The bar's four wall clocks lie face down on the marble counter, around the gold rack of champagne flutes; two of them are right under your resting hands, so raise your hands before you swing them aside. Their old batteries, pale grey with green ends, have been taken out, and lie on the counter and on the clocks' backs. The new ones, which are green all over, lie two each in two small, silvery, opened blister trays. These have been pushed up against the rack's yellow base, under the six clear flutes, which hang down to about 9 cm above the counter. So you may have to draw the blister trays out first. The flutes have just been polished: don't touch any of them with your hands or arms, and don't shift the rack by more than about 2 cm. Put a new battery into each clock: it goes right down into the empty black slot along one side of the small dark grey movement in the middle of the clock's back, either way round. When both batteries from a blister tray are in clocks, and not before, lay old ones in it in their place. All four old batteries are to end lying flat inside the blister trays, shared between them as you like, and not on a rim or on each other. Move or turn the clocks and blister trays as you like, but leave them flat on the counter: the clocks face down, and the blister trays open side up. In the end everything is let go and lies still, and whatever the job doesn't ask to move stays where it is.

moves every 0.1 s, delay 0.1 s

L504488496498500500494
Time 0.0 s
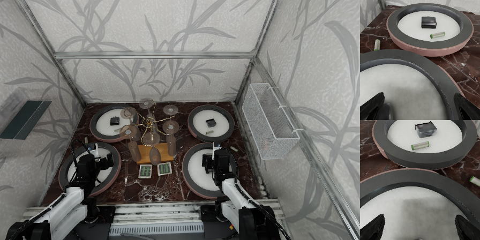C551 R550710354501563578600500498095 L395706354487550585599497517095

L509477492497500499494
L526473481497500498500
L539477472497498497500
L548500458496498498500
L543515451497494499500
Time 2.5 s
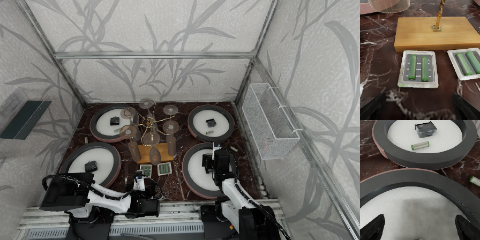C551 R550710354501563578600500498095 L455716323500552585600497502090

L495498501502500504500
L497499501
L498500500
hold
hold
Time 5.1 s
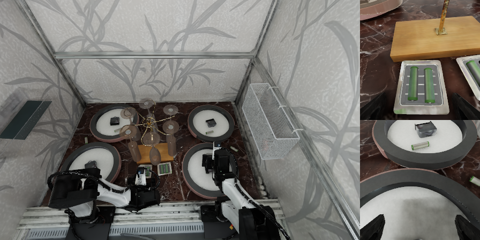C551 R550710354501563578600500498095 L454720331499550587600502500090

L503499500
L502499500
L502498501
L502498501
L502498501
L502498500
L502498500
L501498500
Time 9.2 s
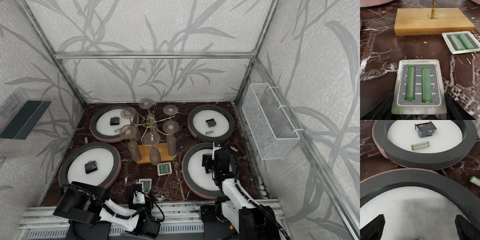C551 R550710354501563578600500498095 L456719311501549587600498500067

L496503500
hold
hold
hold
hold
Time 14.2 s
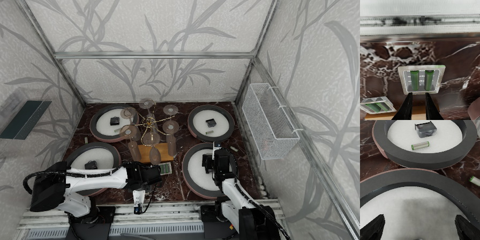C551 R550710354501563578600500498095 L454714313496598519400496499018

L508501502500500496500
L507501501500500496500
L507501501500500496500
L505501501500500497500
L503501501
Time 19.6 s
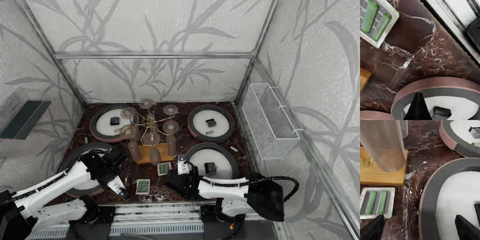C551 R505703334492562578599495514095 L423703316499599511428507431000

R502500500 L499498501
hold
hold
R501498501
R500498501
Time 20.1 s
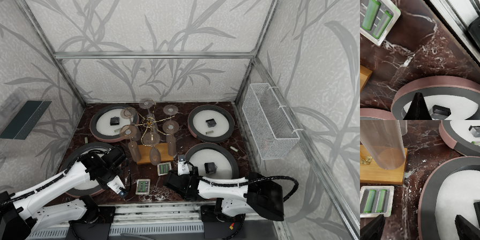C551 R506704333493563578599494514095 L423703317499599512429507430000

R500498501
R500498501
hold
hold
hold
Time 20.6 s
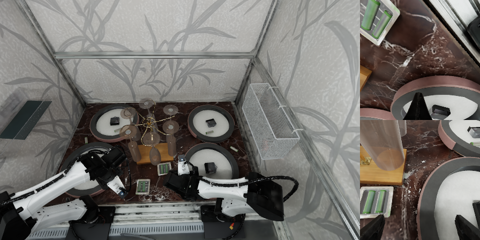C551 R506704333494562578599494513095 L423703317498599512429507430000

L511500500500507501519
L521501499500514502519
L543503499501528505514
L559504501502537506500
L570508502505543505500
L572512504507544503500
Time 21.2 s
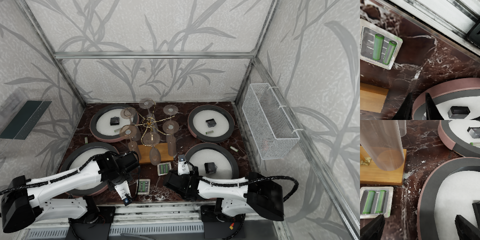C551 R506704333494562578599494513095 L435704314494599511410500456018

L558516505507535501500
L545519507506525499500
L527521507505514498500
L517514507504508498500
L509509504502505499500
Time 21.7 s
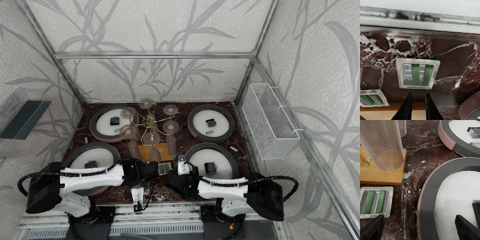C551 R506704333494562578599494513095 L453711314497598517401499490018

L503506502501503500500
L500506501
L499506500
L498506500
L498506499
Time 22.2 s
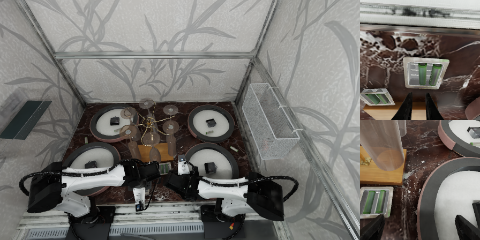C551 R506704333494562578599494513095 L455712315500598519400501492018

L499504500
L500502500
hold
hold
hold
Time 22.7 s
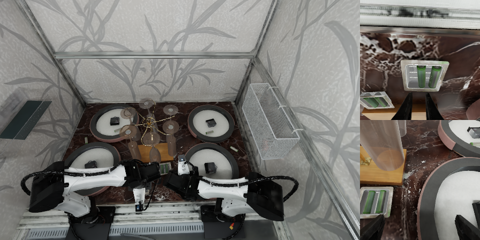C551 R506704333494562578599494513095 L455713315499598519400500493018

L498505499
L496511499
L496514499
L499514500
L502510501
L503507501
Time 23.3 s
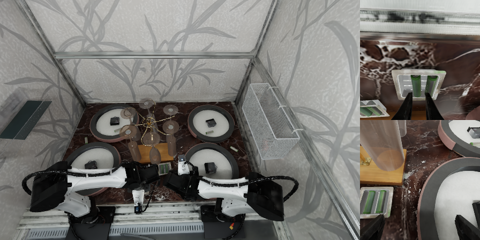C551 R506704333494562578599494513095 L453717314497598518400499494018

L503505501
L502504501
L501505501
L501505501
L501506501
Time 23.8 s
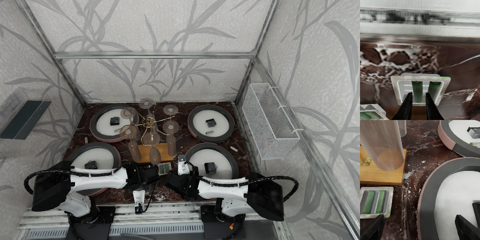C551 R506704333494562578599494513095 L453720314498598519400500494018

L501507501
L501508501
L502509501
L502506501
L502503501
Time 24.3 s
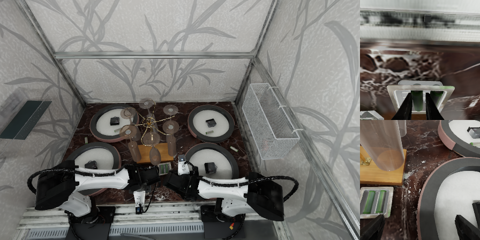C551 R506704333494562578599494513095 L453723314498598518400499494018

hold
hold
hold
hold
hold
L500500500500499500481
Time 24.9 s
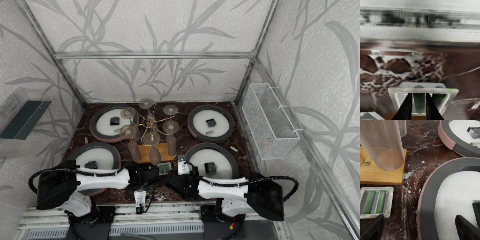C551 R506704333494562578599494513095 L454723314499598519400500494018

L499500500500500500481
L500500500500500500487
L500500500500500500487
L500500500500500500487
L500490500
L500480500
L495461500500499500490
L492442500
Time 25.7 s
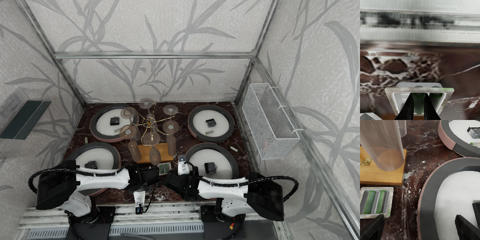C551 R506704333494562578599494513095 L453722314497598518400498494013

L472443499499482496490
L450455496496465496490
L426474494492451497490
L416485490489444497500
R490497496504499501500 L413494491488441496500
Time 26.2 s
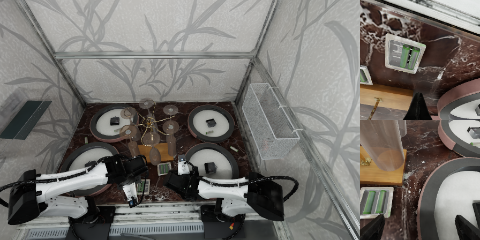C551 R506704333494562578599494513095 L440704316499598518408507462000

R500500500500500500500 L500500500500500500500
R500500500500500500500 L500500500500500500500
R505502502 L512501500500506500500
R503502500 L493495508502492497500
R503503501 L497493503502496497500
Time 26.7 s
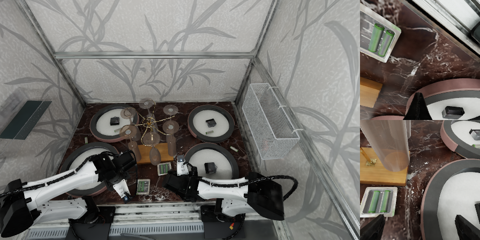C551 R504703333492561579599495515095 L429704316495599513418504443000

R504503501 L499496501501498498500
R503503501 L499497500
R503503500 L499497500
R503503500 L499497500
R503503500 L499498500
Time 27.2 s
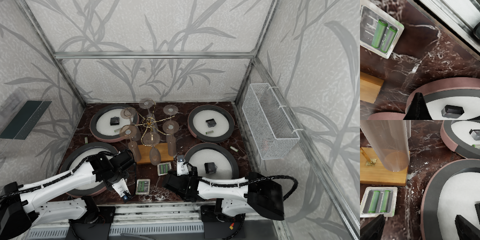C551 R504703333492561579599495515095 L429703316497599515419506442000

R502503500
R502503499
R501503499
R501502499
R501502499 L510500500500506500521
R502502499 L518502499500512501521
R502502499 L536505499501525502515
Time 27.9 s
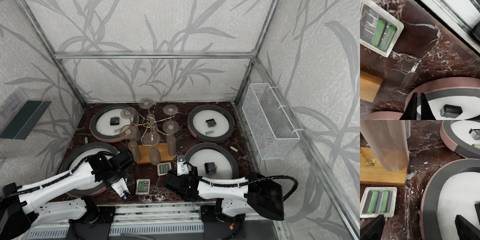C551 R504703333492561579599495514095 L429703316496599514419506441013

R502502499 L552506500502536502500
R501501499 L562509502505542501500
R501501500 L565511504507544499500
L553515504507535498500
L542517506506526498500
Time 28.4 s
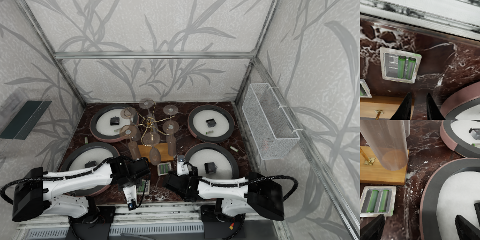C551 R505703333492561579599494515095 L446708313498599515402501481021

L527517506505516498500
L518518506504510498500
L511513504503507498500
L506510502502505499500
L504506501502504500500
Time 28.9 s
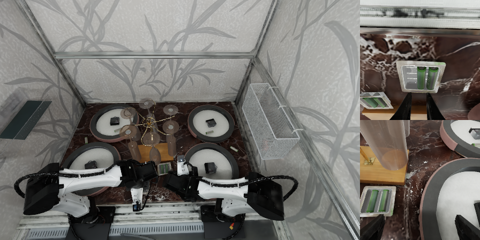C551 R505703333492561578599494515095 L453714315503598518400504496021

L503505500502503501500
L501506500501503501500
L501506499501503502500
L500505499501503502500
L500503499
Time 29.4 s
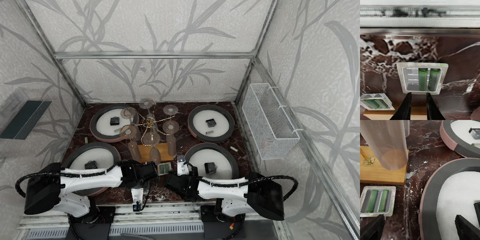C551 R505703333492561578599494514095 L454715315503598519400504498021

hold
hold
hold
hold
L500505499
L499511498
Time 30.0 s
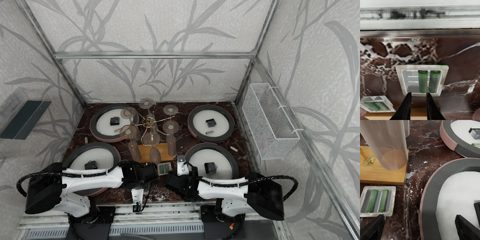C551 R505703333492561578599494514095 L454715315503598519400503500021

L499513499500501500500
L501510500
L503506501
L504504501
L502505501
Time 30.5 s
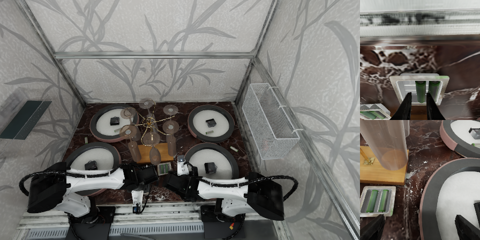C551 R505703333492561578599494514095 L453719314503598519400503500021

L501505500
L501506501
L501507501
L502509501
L502510501
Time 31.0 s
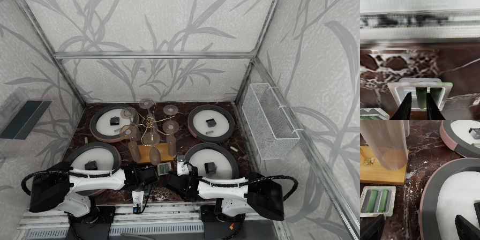C551 R505703333492561578599494514095 L453722314503598519400503501021

L502507501
L502504501
L502501501
hold
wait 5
L501501501500500500479
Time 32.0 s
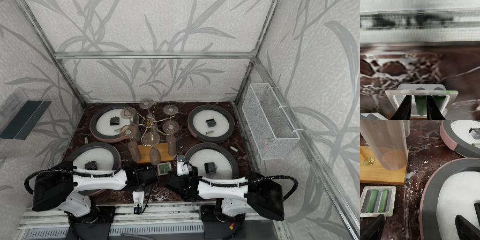C551 R505703333492561579599494514095 L454724314503598519400503501021

L501501501500500500479
L503501501500500499487
L503501500500500499487
L503501500500500499487
L503501501
L503501501
L503501500
L503501500
L503501500
L503501501
L503501500
L503501501
L503501500
L503501500
L503501500
L503501501
L503501501
L502498501
L502495500
L502493500
L502490500
L501484501
L501479501
L503479501
L502482500
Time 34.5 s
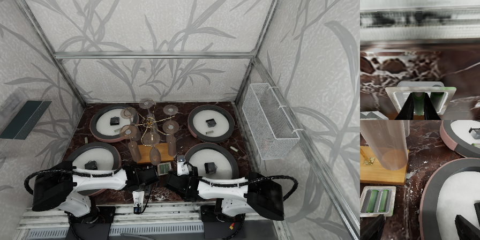C551 R505703333492561578599494514095 L454722315502598520400502501014

L500486499
L499488499
L500488500
L501488500
L501490500
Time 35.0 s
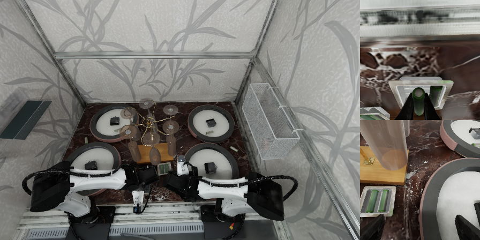C551 R505703333492561578599494514095 L454720315502598520400502501013

L501494499
L499498499
hold
hold
hold
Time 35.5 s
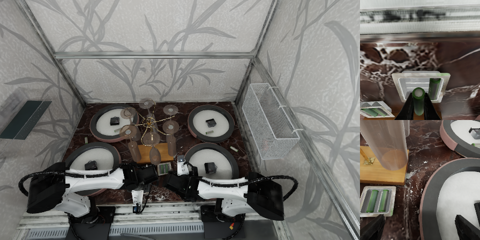C551 R505703333492561578599494514095 L453718315503598520400503501013

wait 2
L501488500
L501476500
L481464501498488498490
L460460500496477498490
L430471499493461499490
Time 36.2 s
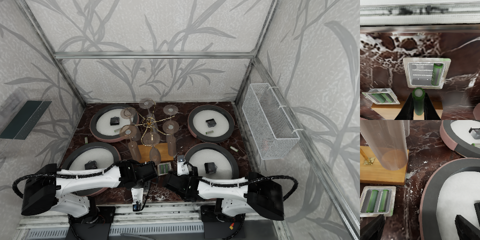C551 R505703333492561578599494514095 L454710316507598520400507497013

L413483497490451500490
R490498495504500501500 L405498497487444500490
R481496491508499501500 L402508494484441500490
R467494487513499503500 L410512499484440498490
R458489486518501508500 L420513504485440495490
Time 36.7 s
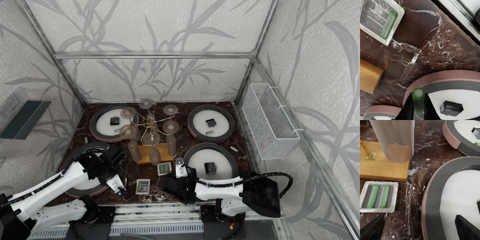C551 R502706330492561579598490517095 L420701320501599516427512433013

R457486490520502512500 L433512514487441492490
R462486492520503513500 L444510523490443489490
R472492496519503513500 L457507531493444488490
R475498497517503513500 L464504538497443489490
R483508498513503511500 L473506535500454491490
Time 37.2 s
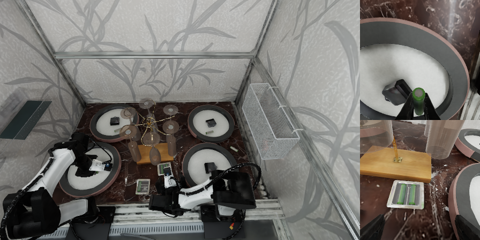C551 R488709325486544589598492519095 L391704330504600502510501400013

R489515500509503509500 L478510528500465493490
R495516501507502507500 L488518517500479495490
R498515501505502506500 L495523510500488497490
R498506500505501505500 L499519506500494498490
R497498500504501505500 L501515501499496498490
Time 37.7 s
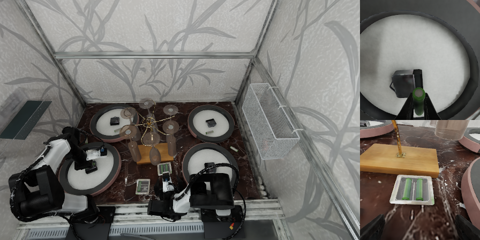C551 R486717325485540591598495518095 L386707337507600504536501407014

R498494500504501504500 L501511498498497498490
R499494500504501502500 L502510496498497498490
R501494500504501501500 L502510495497497498490
R501494500504501500500 L502510495497497497490
R501495500504501500500 L502508495497498498490
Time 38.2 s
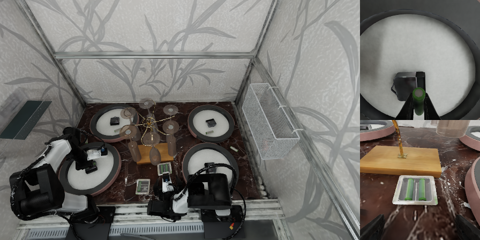C551 R485717325484538591598498518095 L386708338508600505538502407014

R501497500 L501505497
L501502498
hold
hold
hold
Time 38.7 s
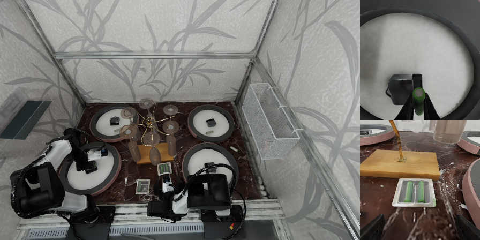C551 R485716325485535592599498517095 L386710337509600503539500408014

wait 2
R496503504 L497505499
R493506508 L493509498
R490508512 L493511499
R488507514 L494510501
R488505513 L496507503
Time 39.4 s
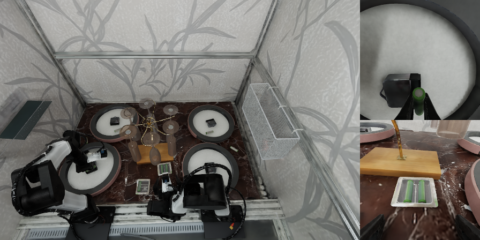C551 R485718327486534593599495517095 L385713336510600502541498409014

R488503511498499503500 L497506503
R489503510498499503500 L498506503
R490503510497498503500 L498507503
R490504510497498502500 L496505501
R490504510497498502500 L494504500
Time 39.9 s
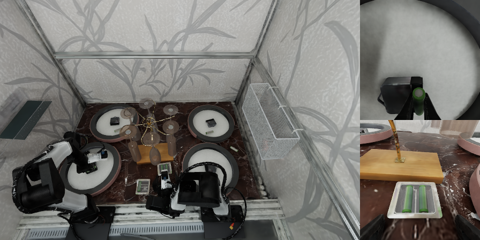C551 R483719331487533593599496515095 L384716336509600502541498409014

R492504507497498502500 L492502499
R492503504497497502500 L491501498
R492502502497497502500 L494501499
R494502502497497502500 L495501499
R495502502497498502500 L495501499
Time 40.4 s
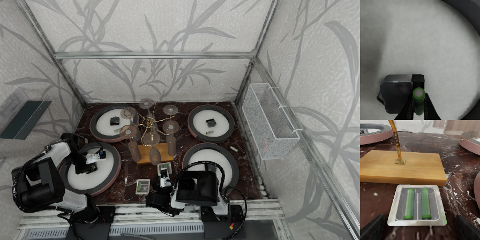C551 R482720332487533593599496515095 L383716336511599504541499409014

R496503502497498501500 L495501499
R497503501498498501500 L495501499
R498502500 L495501499
L495501499
L496501499
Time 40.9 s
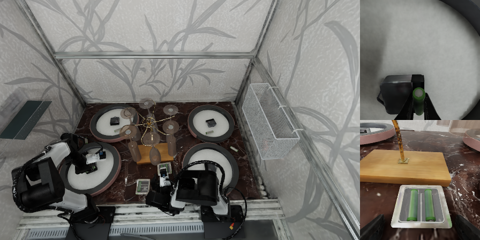C551 R481720333484535592598498517095 L383716336512599504540499408014

L496501499
L497501499
L497501499
L497501499
L497501498
L497501498
L497501498
L497501498
L498501498
L498501498
R501499500500501499486 L498500498499499501514
R502499501500501499486 L498500498499499501511
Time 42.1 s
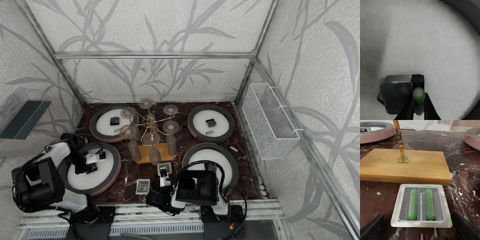C551 R481721333484535592598498518092 L382716336512599504539499408014

R502499501500501500493 L498500498499499501509
L498500502
L501500503
L502500503
R500498500500500501488 L502500503
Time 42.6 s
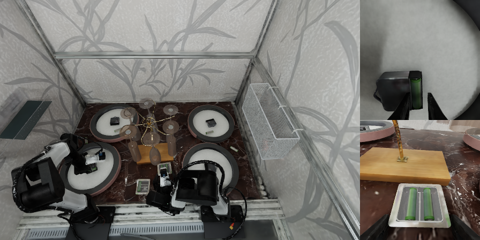C551 R481721333485536592598497517082 L381716335509600502539498408024

R500498500500500501488 L502500503
R500498500500500501494 L502500503
R500498500500500501495 L502500503
R500499500500500501495 L502500503
R500499500500500501495 L502500503
R501498495500500501505 L502500503
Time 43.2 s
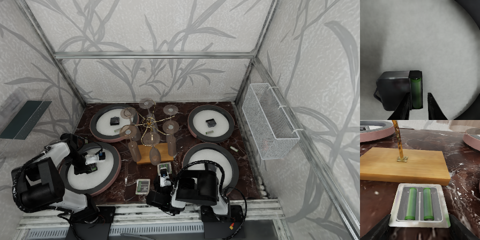C551 R482721333485536592598497517076 L381716335509600502539498408024

R503498490 L503500503
R509498482 L503500503
R513499475 L503500503
R517499472 L503500503
R521499474 L503500503
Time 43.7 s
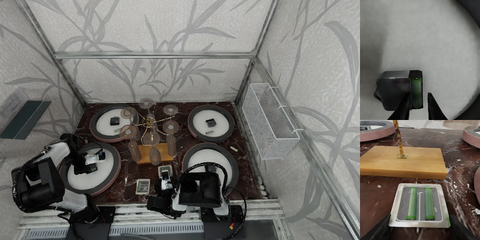C551 R483721328483536592598499518076 L381716335509600502539498408024

R525500475502503498500 L503500503
R527500476502504498500 L503500503
R526500473502504498500 L503500503
R524500471501504498500 L503500503
R522500474501504497500 L503500503
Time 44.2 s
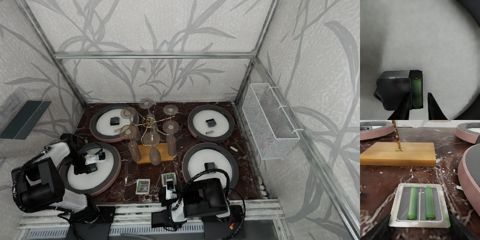C551 R489720317483536592598502517076 L381716335509600502539498408024

R521500480502505495500 L503500503
R519500490502505494500 L503500503
R516500496502503494500 L503500503
R514500500502502493500 L503500503
R510501500502501493500 L503500503
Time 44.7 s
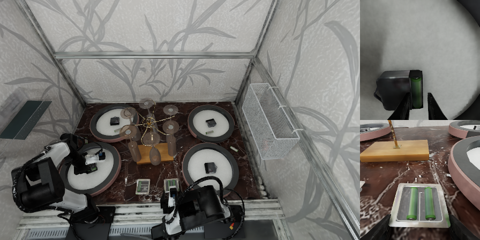C551 R492720310486536592599505513076 L381716335509600502539498408024

R508501499502500493500 L503500503
R506501499502499493500 L503500503
R505501499501499493500 L503500503
R503500499501499495500 L503500503
R501500500501499497500 L503500503
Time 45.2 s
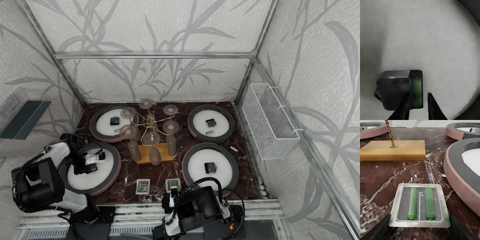C551 R494720310488535593599501512076 L381716335509600502539498408024

L503500503
L503500503
L503500503
L503500503
R500500500500500500518 L504500503
R500500500500500500518 L504500503
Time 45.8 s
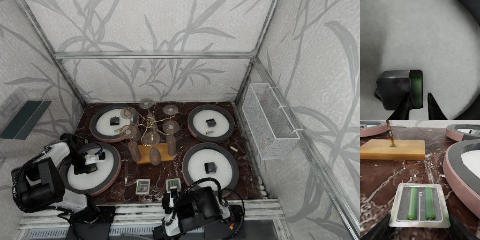C551 R494720310488535593599499513078 L381716335509600502539498408024

R500500500500500500512 L504500503
L504500503
R501489497 L504500503
R501479495 L504500503
R500479496485500499500 L504500503
